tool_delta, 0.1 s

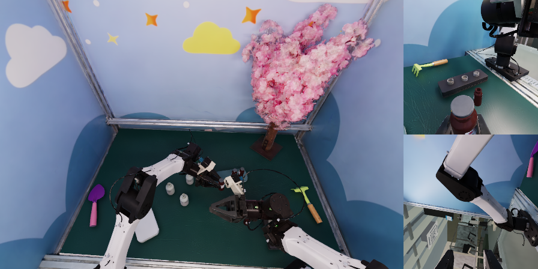R 38 583 228, -99 -11 0, -11 99 13, 31. L 74 704 379, 87 7 -48, -48 -4 -88, 25. Camera 860, 0 73 68, 100 0 0

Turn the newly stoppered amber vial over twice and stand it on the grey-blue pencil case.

R500500500500500500501 L500500500500500447475
